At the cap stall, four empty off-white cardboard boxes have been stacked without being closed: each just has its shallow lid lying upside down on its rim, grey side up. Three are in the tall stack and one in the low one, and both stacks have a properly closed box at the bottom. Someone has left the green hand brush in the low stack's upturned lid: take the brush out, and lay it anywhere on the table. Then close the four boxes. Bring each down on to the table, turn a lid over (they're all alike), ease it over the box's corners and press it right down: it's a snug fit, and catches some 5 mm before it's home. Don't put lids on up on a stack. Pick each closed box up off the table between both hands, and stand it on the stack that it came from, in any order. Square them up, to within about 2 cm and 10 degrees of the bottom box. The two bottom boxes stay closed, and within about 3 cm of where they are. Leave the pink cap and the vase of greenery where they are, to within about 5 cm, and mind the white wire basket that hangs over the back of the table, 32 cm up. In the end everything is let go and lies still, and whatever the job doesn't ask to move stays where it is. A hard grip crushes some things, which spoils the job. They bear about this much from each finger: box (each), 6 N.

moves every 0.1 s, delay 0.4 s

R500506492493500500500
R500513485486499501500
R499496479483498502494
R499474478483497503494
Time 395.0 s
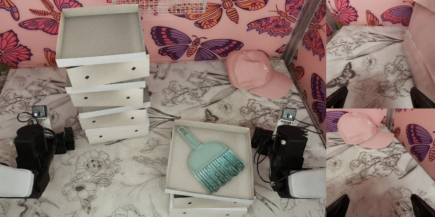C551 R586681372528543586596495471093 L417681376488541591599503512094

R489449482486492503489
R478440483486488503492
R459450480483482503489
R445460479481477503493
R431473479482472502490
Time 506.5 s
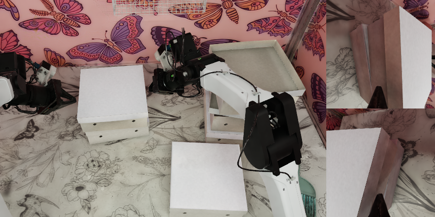C551 R490669403437571532577553535000 L433671393562565543572431501000

R499505499
R499504499
R499504499
R499504499
R499504499
R500504500
R503501495497500499500 L498498499500499501500
R506497490496500498500 L497496498499498502500
R514478483495500497500 L495488496501498504500
R522457477496500497500 L493481495502497506500
R533434475 L495475495504497507500
R540412477504500499500 L497474496504498508500
R546404477507500500500 L504477496504499509500
R549411474506500500500 L509480496504500509500
R554427470504500498500 L517484495504502509500
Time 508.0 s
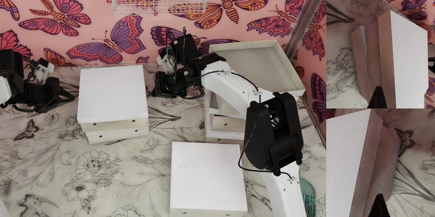C551 R493670399440576526580552530000 L432666393561566545573432500000

R556439469502500498500 L523484496505504509500
R561447469501500497500 L528485498506505509500
R563449470503500497500 L532486498507506509500
R565453470504499497500 L538488499508508509500
R566457469505499497500 L542488500509508508500
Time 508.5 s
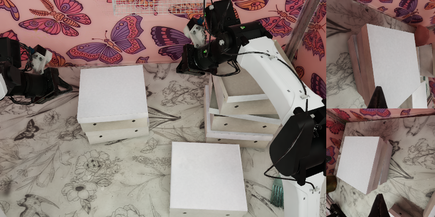C551 R512640395443574535582549531000 L435655392555566550579439494000

R566463471506498496500 L548489503510510508500
R566468472507497496500 L552489504511510508500
R565475475508496495500 L559489505513511507500
R564480477509494494500 L564494507513511506500
R560487481510491494500 L568500508512511506500
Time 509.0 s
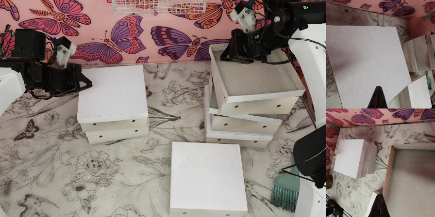C551 R541626392449576541586543527000 L451649390557567548582446479000

R556491485512489493500 L571505510511511506500
R548503492512484493500 L572508510511510505500
R542513498512481493500 L573507509511509504500
R531524504512476493500 L574507508512508503500
R523530507513473493500 L575505509512507503500
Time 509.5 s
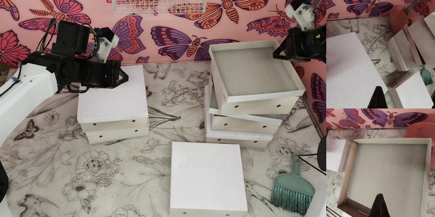C551 R575621389457575550590532529000 L481642389563563546577456453000

R509536511514469494500 L573505508512506502500
R501539515515468495500 L571505508512505502500
R494536514512473498500 L558510510509503501500
R491531511510479500500 L547515512507501501500
R491519504506487502500 L532520513504499502500
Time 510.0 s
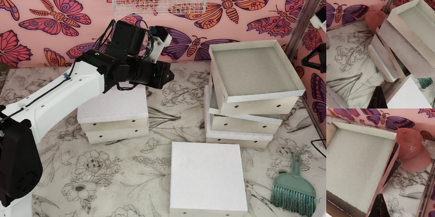C551 R591630390454574550585519549000 L510641390569559542569464437000

R491511500504492504500 L521522515502498502500
R492503499502496504500 L512519513502497502500
R492499498501497504500 L508517509501498502500
R493495497501498504500 L506515507501498502500
R493494497501498504500 L506514507501498502500
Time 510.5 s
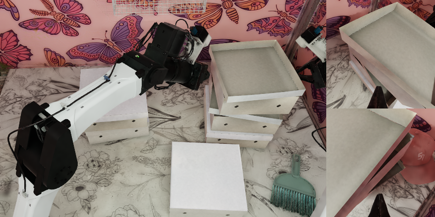C551 R592646395446572543570510571000 L532641391573554542563470429000

R493494496501498505500 L506515506501498502500
R493495496500498505500 L506517506500498502500
R494495496500499504500 L504516505
R494496496499499503500 L502511504
R496497496 L501502502
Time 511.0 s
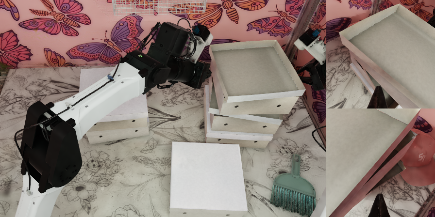C551 R592647395445571543569509572000 L532641392573554543564470429000

R498498497 L501497500
R500498498 L501497499
L501498499
L500499498
hold
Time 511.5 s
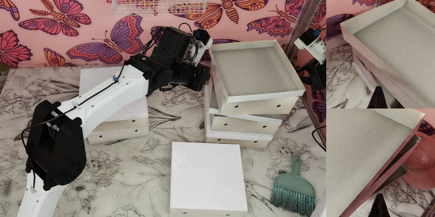C551 R590646394442569542567512573000 L532646395570555544566472430000

hold
R501498501
hold
R500498501
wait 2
R500498501 L502500499500499501500
R498498502 L503501498499499501500
R492497502501500501500 L510500497499500500500
R487497501501499502500 L515498496499501499500
R480496498500498504500 L518497494500502498500
R474495495499497506500 L518501491499504498500
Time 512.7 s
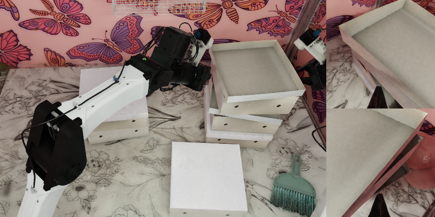C551 R590646394441569542567513573000 L533646394571555544566472430000

R476489494499497506500 L512502492499503500500
R476484493498497506500 L509497493499503499500
R471478491499496506500 L503489490500503499500
R466472488500495506500 L497482487501503498500
R454473481500493506500 L484477479502503498500
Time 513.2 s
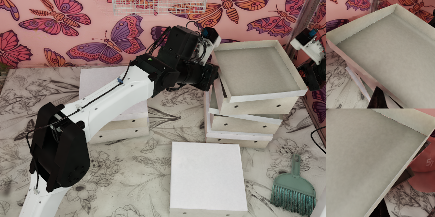C551 R587646394440569542566513574000 L537642392573553544564471429000

R444473476501491506500 L472471470502503498500
R436479469500489506500 L463470464503503498500
R434486467499489506500 L460469463505503497500
R435493466498489506500 L458476461505503498500
R436497466498489506500 L459481462505503498500
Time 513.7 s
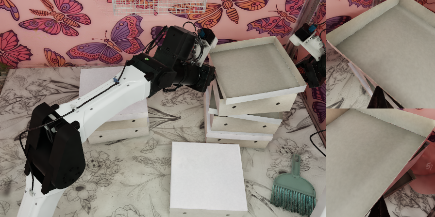C551 R583640392440568542565511576000 L533643389570556544566471430000

R438499467498488506500 L460484462505503498500
R439499467498488505500 L460487463505502498500
R440500468499488504500 L460488463505503499500
R440502468499489504500 L459490463505503499500
R440504469499489503500 L459493463504503499500
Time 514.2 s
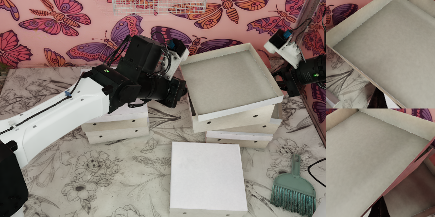C551 R562636378434568533554512583000 L512639373567560544569472433000

R440505470499489502500 L459498461503504500500
R439508473499489501500 L459502462502504501500
R439510475500489501500 L459505462502505501500
R438514477500489501500 L459509463501507501500
R438516479500490501500 L460511463501508501500
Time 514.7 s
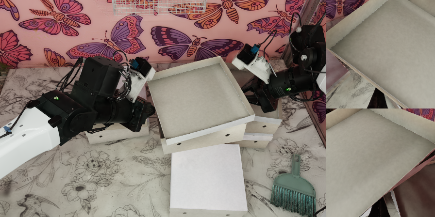C551 R541637365430568523540511591000 L492639357564561546571475435000

R438518482501490501500 L461515463500510501500
R438518484502490501500 L463518462500511500500
R438521485503490502500 L464521464500511500500
R438524487503489501500 L466524465500512500500
R440534490503488500500 L469528469501511500500
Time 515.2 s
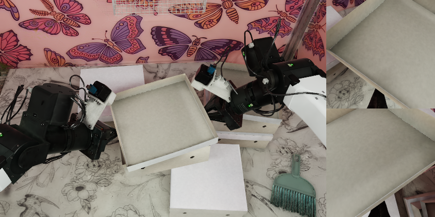C551 R519642354429570511526510596000 L470643343559564550575479437000

R442541493504487499500 L472532472501510500500
R450550494504487499500 L480538477502508499500
R457555496505487498500 L486541483503506499500
R468557500505488498500 L497545487503506498500
R475557502505489498500 L504543491503505497500
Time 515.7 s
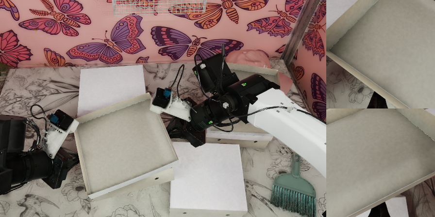C551 R498650346430572502509507599000 L450653333554567552578484440000

R483552502505491500500 L510535495504506496500
R486547500504492501500 L512528499505506495500
R488538498504493501500 L512519501505506495500
R488532498503494502500 L513514501505507495500
R489526497502495502500 L512508502505506495500
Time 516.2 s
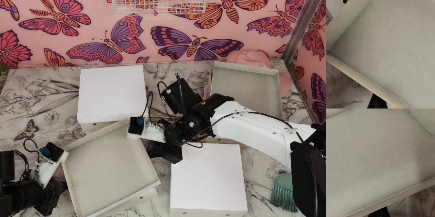C551 R488671344436577493497507600000 L441675326548571552581486444000

R490523496501496502500 L510506502504506495500
R493521495501497501500 L508506498502505496500
R497520495500498500500 L507508494499505497500
R503517496499499498500 L504507489497505498500
R509515498498501497500 L500506486495504498500
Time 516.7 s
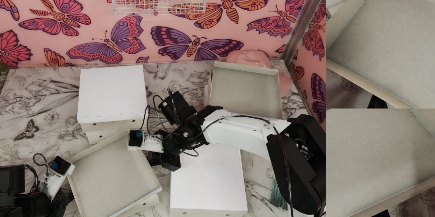C551 R489683345439579492494505600000 L442686325549571551581486442000

R513507498494505496500 L497498483491499495500
R517500497489509495500 L495491482487494492500
R517492496478523492514 L496480484478482484514
R514483496469537491506 L499473486471471478506
R508477497463549490500 L502474485463460471500
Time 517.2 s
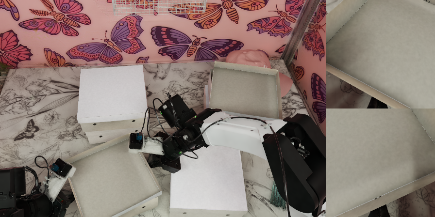C551 R489686345440580493494505600000 L441689324549571550580485442000

R507477496458556488500 L503478483457453466500
R507480497456560487506 L503481483454448464507
R506482497455562485506 L504481484453446464507
R506489497455563484508 L505484486453446464507
R506494498455564483505 L504488489452446464500
